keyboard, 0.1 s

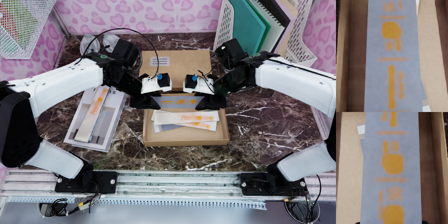R 78 584 363, -60 80 4, 2 -4 100, 44. L -61 580 366, 63 78 -1, -4 2 -100, 44. Camera 713, -4 87 49, 100 4 0

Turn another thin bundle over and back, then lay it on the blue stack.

R> x19 L> x19
